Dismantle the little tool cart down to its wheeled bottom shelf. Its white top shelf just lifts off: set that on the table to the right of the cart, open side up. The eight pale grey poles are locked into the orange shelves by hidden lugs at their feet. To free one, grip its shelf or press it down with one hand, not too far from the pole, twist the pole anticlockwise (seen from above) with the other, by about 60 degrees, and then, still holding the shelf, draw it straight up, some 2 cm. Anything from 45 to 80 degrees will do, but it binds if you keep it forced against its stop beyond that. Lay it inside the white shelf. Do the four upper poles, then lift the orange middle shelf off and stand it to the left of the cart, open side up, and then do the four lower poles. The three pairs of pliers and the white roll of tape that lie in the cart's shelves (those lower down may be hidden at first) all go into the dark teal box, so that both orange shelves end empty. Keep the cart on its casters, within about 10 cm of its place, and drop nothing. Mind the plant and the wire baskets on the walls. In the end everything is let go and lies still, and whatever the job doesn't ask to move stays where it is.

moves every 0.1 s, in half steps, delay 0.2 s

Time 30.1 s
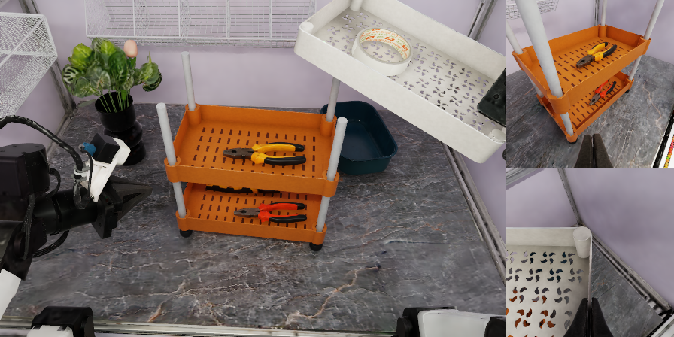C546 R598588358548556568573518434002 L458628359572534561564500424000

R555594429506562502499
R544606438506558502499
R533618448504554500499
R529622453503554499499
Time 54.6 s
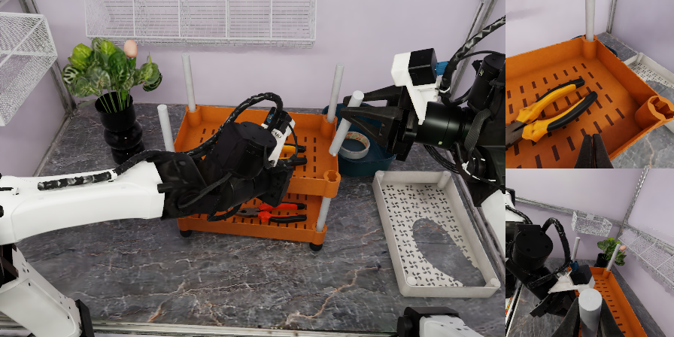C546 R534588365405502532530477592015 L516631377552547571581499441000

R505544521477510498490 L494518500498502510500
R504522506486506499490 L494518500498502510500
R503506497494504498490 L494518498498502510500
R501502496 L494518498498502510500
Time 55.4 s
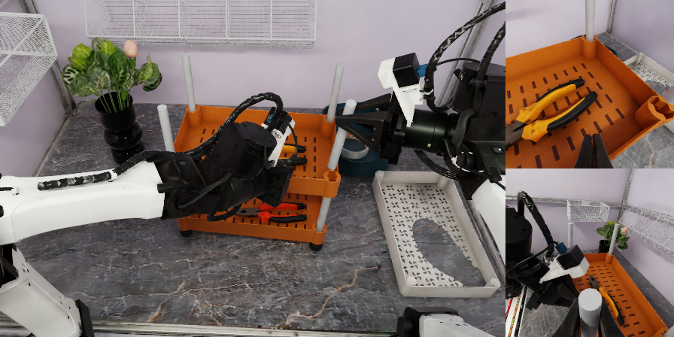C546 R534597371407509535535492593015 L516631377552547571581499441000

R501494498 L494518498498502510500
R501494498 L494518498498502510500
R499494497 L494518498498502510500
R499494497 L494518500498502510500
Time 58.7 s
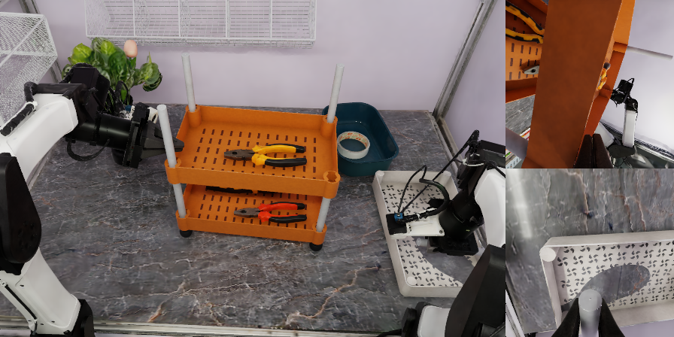C546 R590671358496599511502489599015 L468632389594534509531407521000

R498578482487496499490 L494480526533496504500
R494566476489498502490 L494480526530496505500
R491552473487498501490 L494480526529496507500
R491540469486498503490 L494480526529496507500
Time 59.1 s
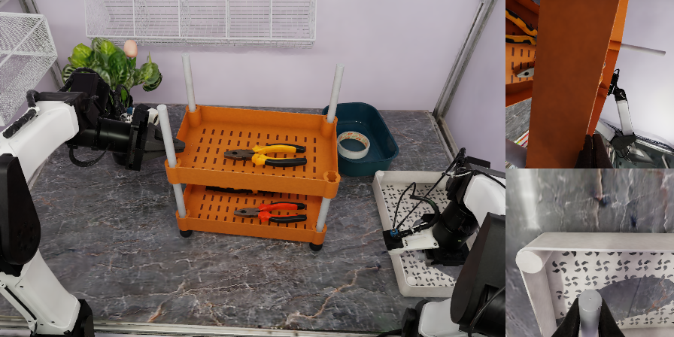C546 R592683358498600506499494600015 L468632389595530509528406518000

R490530470486498503490 L494480526528496506500
R490524470486498503490 L494480526528496506500
R490522470486500503514 L495480524528496506500
R489520468484500502511 L494480521526496506500
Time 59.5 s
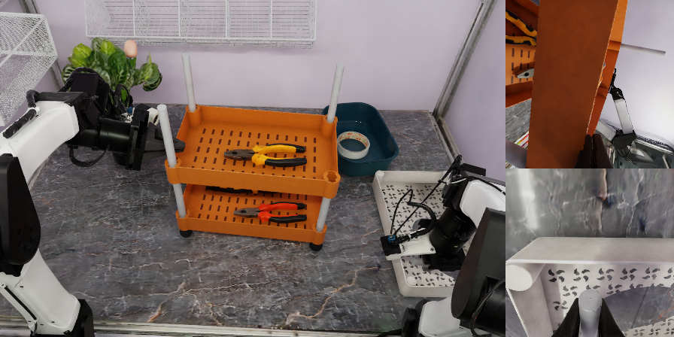C546 R592685358498600507499493600015 L468632390595531511529406516000

R490520466484498502509 L496480516520498504500
R491518469486500503500 L498480510515500499500
R492510476489500502500 L500480506511500498500
R496504483493500502500 L501480503508502497500
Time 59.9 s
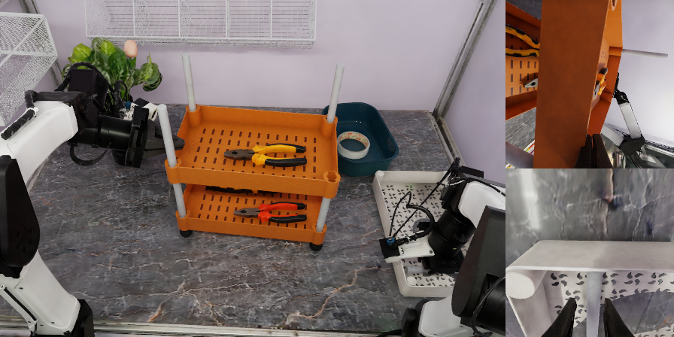C546 R592687356497600503499497600025 L467632392593534514532406511000

R497502490 L502480501506502496500
R498500495 L503482499504502495500
R497500497 L501486496
L502490494
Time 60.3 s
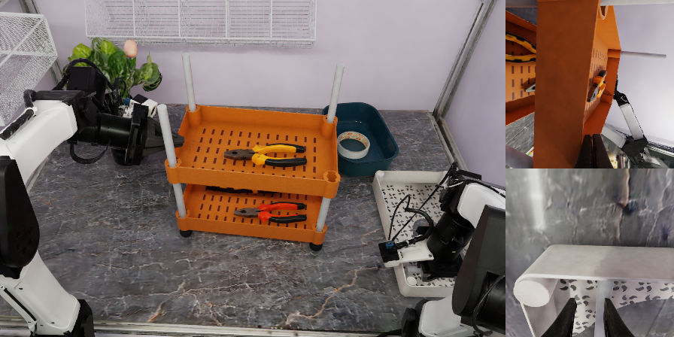C546 R591688355497600501499499600025 L467631393593534516533406508000

L501492496
L503496497
L503498499
hold
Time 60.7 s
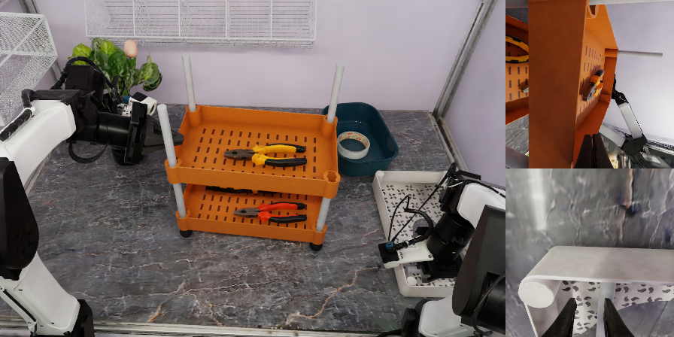C546 R591688354497600500499500600025 L467630393593532515531405507000

hold
hold
hold
R498468495498502499500 L499508502502502501500
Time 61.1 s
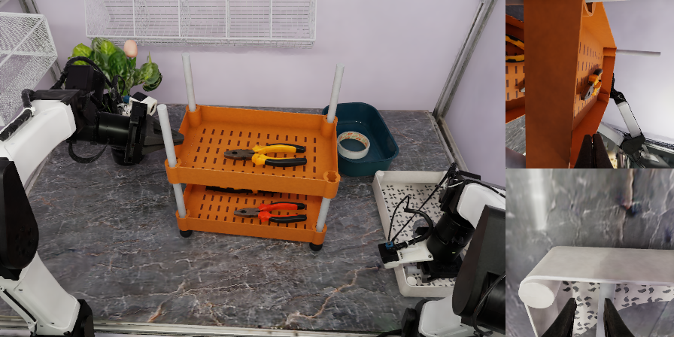C546 R591688354496600500498500600025 L467629392594531515531405507000

R494436487497504501500 L500514504
R484408487504506500500 L498520506
R474396490511508500500 L498528506
R433394478516508508534 L498534506496500505500
R401394468519508518535 L497542503492500505500
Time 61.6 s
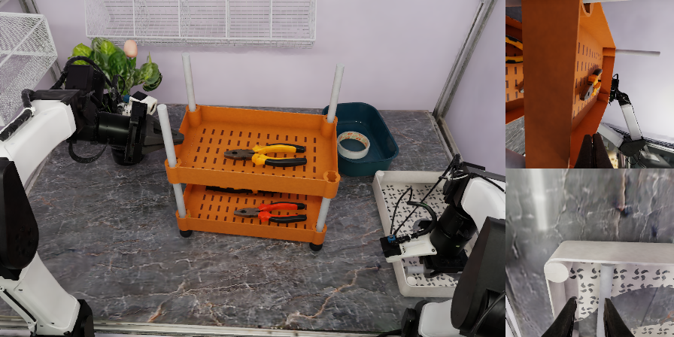C546 R589677354498600503499497600025 L467629393594531515531405505000

R375392475524508531518 L497542503490500505500
R365392482525510542500 L497540503490500505500
R358394501527516553500 L497536501490500505500
R354392516530520561500 L496534499492500505500
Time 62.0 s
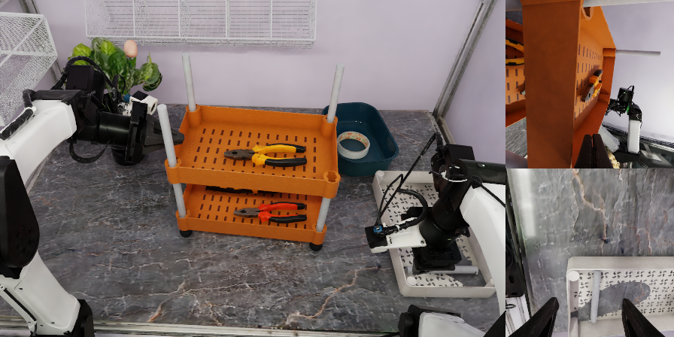C546 R572661350489598517496482598059 L467630393594531515531405505000

R355392530530528565500 L496532499492498505500
R357390541530534567500 L497532501492498505500
R351388552527540575500 L497530501492498503500
R346386560525544580500 L497524501494498504500
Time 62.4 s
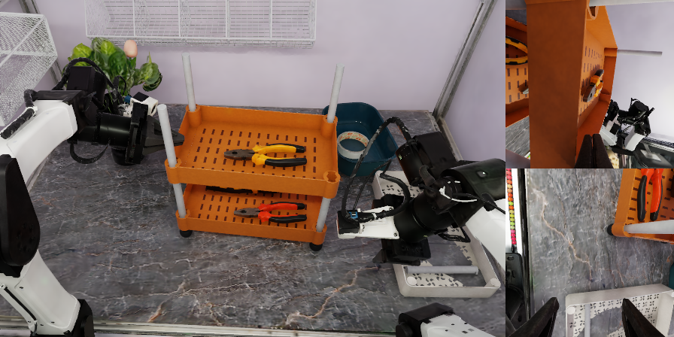C546 R550648349466590528502471596059 L467631393594532515531405506000

R343376568522548586500 L497516501
R340366569525550591500 L498516499
R340360571523550595500 L497516501496498505500
R344354570522552599500 L497516501496498505500
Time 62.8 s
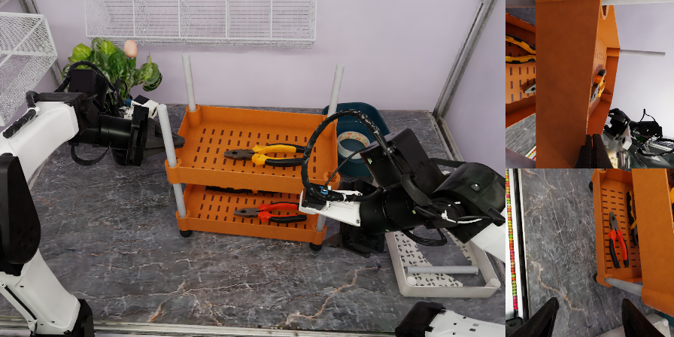C546 R528637351444573539523469592059 L467632393594531514531405506000

R350346573519552602500 L498514499494498504500
R353336574520552604500 L498514499494498504500
R358340574520550602500 L498514499494498504500
R365336572523550601500 L498514499494498504500
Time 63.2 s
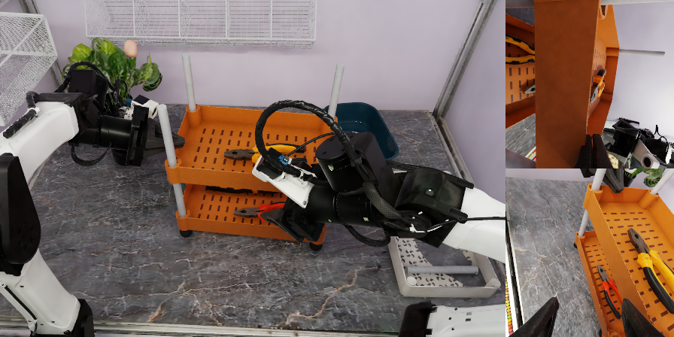C546 R500626358431548555550477583059 L467632393594531514531405506000

R378340571523544595500 L498514499494498504500
R389338571527540592500 L498512499
R410350572528534582500 L498512499
R421366572528530573500 L497512501
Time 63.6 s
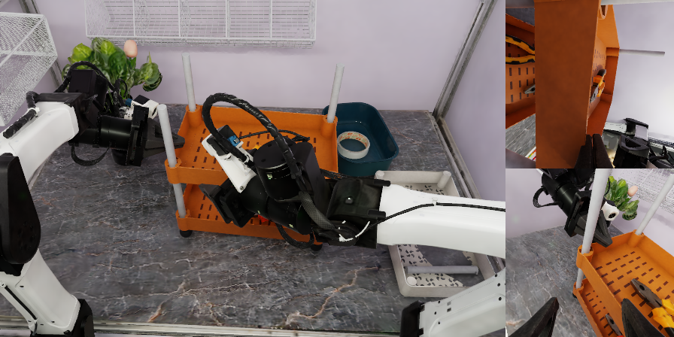C546 R481620365432527568567486573059 L467632393594531514531405506000

R433392566521518557500 L497512501
R441410563515508544500 L497512501
R459424555510504534500 L497512501
R471436553509504527500 L497512501
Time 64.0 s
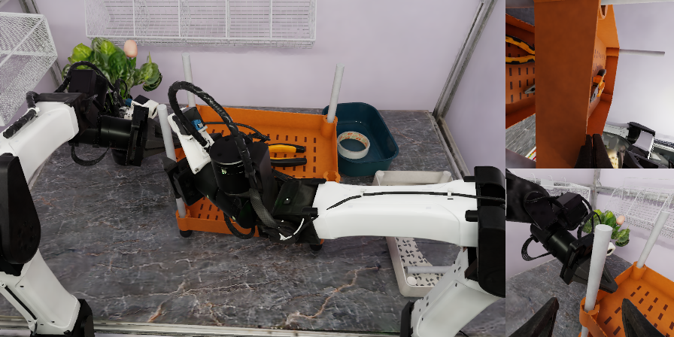C546 R467616373434511575574492566059 L467632393594531514531405506000

R478444539508504524500 L497512501
R482450530507504522500 L497512501
R489448522507502522500 L497512501
R495442518508502523500 L497512501
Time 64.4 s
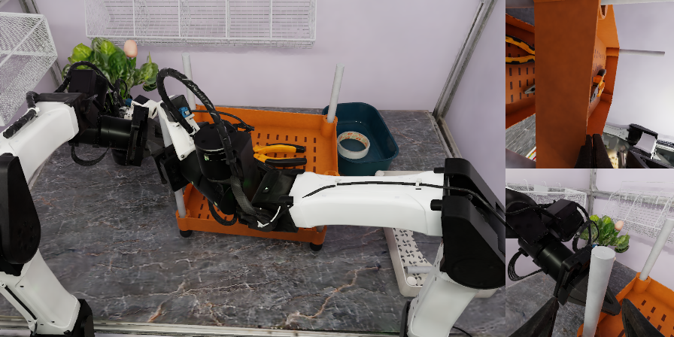C546 R462616379436511576576493565059 L467632393594531514531405506000

R500440517508502523500 L497512501
R501440515508502523500 L497512501
R501440515508502523500 L497512501
R501440515508504523500 L497512501
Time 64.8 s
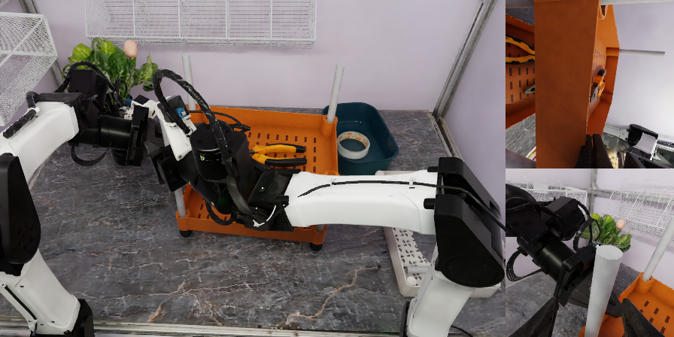C546 R462616380436510576576493565059 L467632393594531514531405506000

R499444513508502523500 L497512501
R499458508506502517500 L497512501
R499478504505502510500 L497512501
R497490501 L497512501
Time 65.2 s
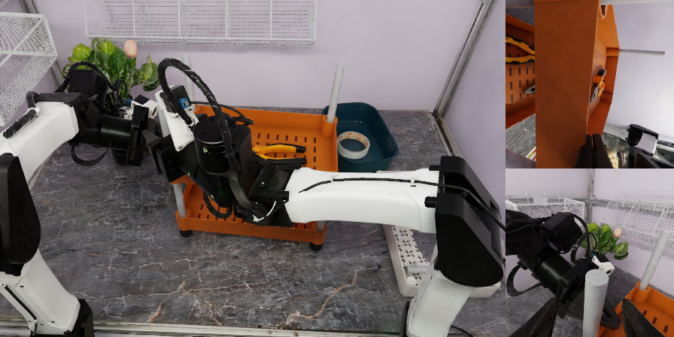C546 R462609381436503577577498564059 L467632393594531514531405506000

L497512501
L497512501
L497512501
L497512501
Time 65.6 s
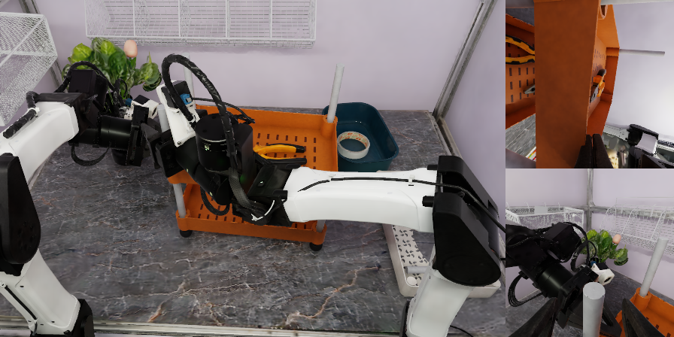C546 R462608382436501577577499564059 L467632393594531514531405506000

L497512501
L497512501
R502502501498500499460 L496518500493498506500
R502502501498500499460 L496524500493496508500
R495490485501470503460 L496524500493496508500
R489478468502442505480 L496524500491496507500
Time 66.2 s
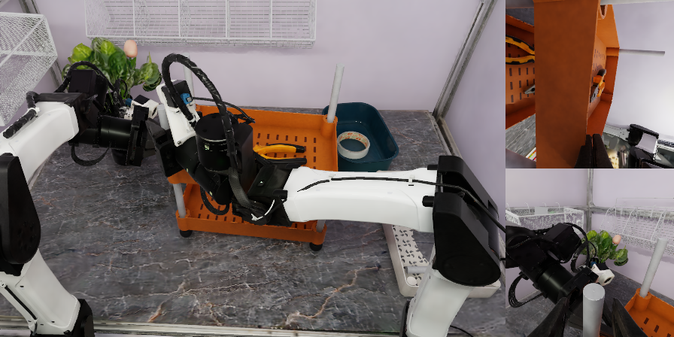C546 R462608382436501577577499564020 L467632393594531514531405505000

R487490463501420503486 L496524500491496507500
R482502457499408502486 L496524499491496507500
R488496453501402503486 L496522499491496507500
R494488448502400505490 L496522499489496506500
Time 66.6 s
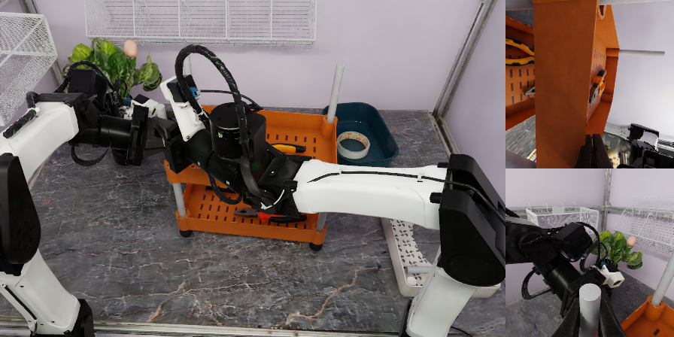C546 R461608382419502558558500581015 L467632393594531515531405504000

R501490449503402503490 L497524497489498506500
R504492450503404503490 L496524499489496506500
R506492457501410503490 L494522498489496506500
R508494462501416503490 L494524498489496506500
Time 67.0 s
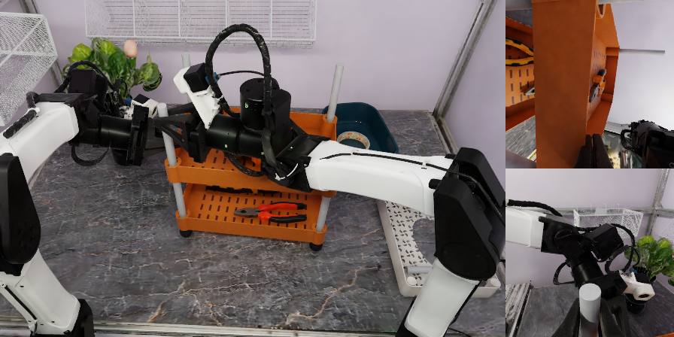C546 R461608381402501520520502598015 L467632393594531514531405504000

R504498474502434501490 L488552498481494516500
R501504486502452501490 L482580497473490526500
R501504486502470501490 L476600495466488532500
R501502486502482501490 L471622493459486540500
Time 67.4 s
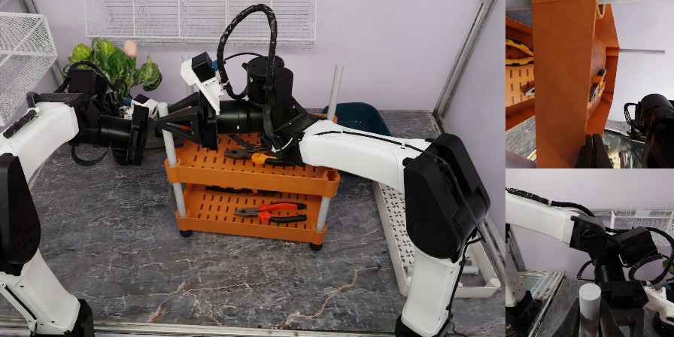C546 R461608380401500487487503599015 L467632393594531514531405504000

R503488486504490501490 L468632490456484543500
R504476489505494504490 L464640488453484548500
R508456486509494505490 L465634486456484547500
R511436483512496509490 L465632486456484547500
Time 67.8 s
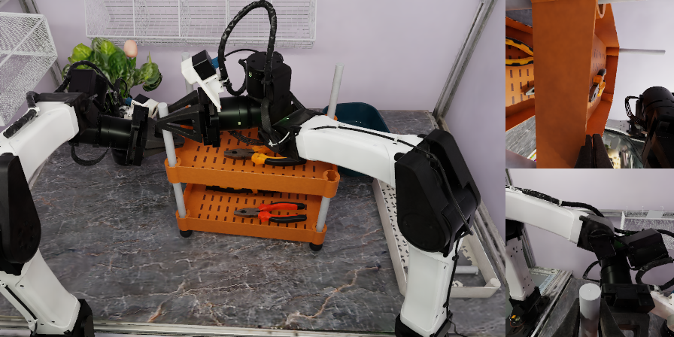C546 R461608380402499482482503598015 L467632393594531514531405504000

R515418478516496515490 L465632486456484547500
R521402474522496519490 L465632486456484547500
R524392471527496525490 L464632488456484547500
R527380470530496527490 L464632488456484547500
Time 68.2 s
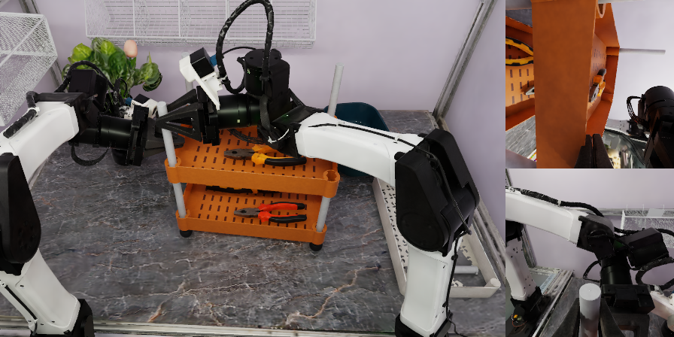C546 R461607380402501482482504598015 L467632393594531514531405504000

R525382469530496527490 L464632488456484547500
R525384469530496527490 L464632488456482547500
R525384469530496529490 L464632488456482547500
R527386470530496529490 L464632488456482547500
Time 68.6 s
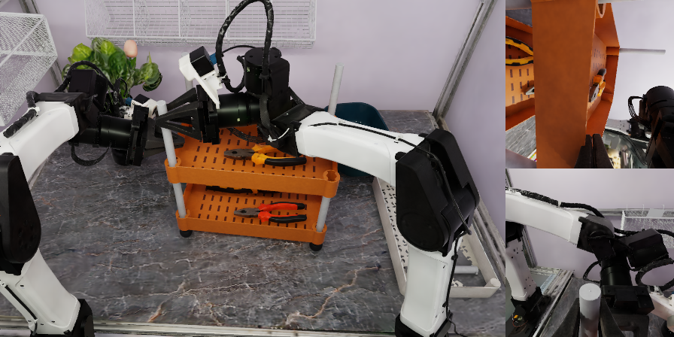C546 R461607380402501482482504598015 L467632393594531514531405504000

R527386470530496529490 L479570492475490525500
R527386470530496529490 L497508497494496504500
R525388469530496527490 L496512499493496506500
R524394471529498526490 L496522500489496506500
R521406474525500523490 L496524499491496507500
R513458484515500512490 L496524499491496507500
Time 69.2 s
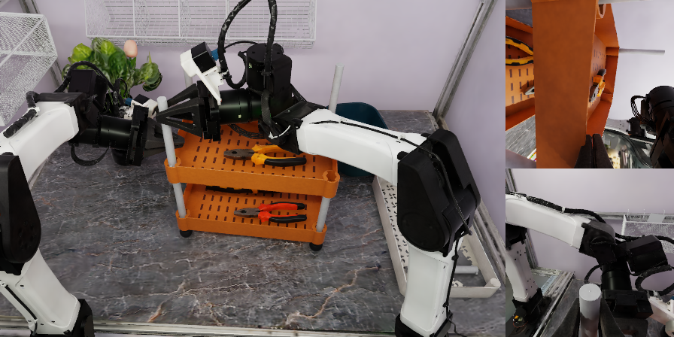C546 R462598379402495480481496598015 L467632393594531514531405504000

R483560515487500489490 L496522499491496507500
R451634548467502470490 L496524499491496507500
R446648556462502466490 L496524500491496507500
R457618544467502470490 L496524499491496507500
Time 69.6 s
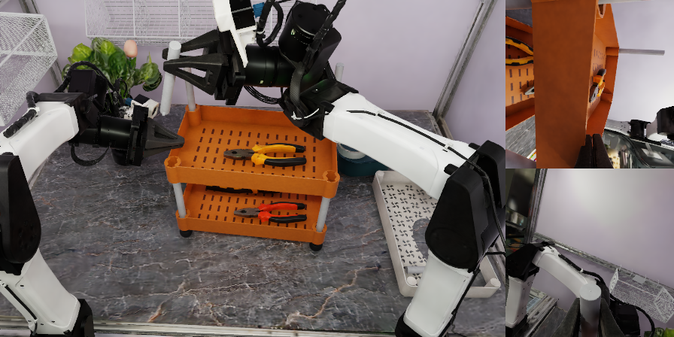C546 R468580372404483476481475595015 L467632393594531514531405504000

R477568525478502481490 L496524499490496509500
R493522508488502491490 L496524499491496507500
L496522499491496507500
L496524499490496509500
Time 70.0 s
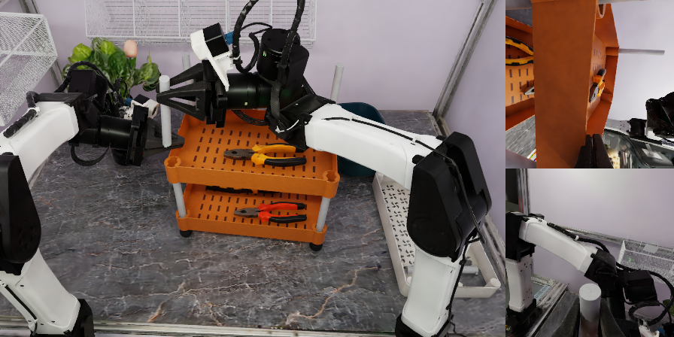C546 R464592376403490479480487597015 L467632393594531514531405504000

L496524499490496509500
R503496499 L496524499491496507500
R503494499 L496524499489496506500
R503494499 L496524499490496509500
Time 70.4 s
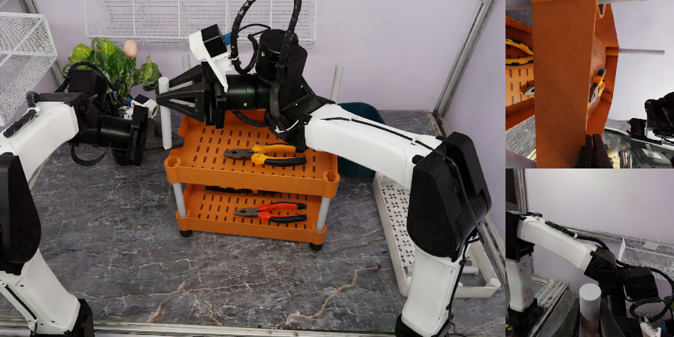C546 R464593377403491479480489597015 L467632393594531514531405504000

R503494499 L496524499490496509500
R503494499 L496524499490496509500
R503494499 L496522499491496507500
R503494499 L496522499491496507500
R520496482504514495490 L500482494491498501500
R537496465505526491490 L502440488493502495500
R573520440502540477490 L504418501493500497500
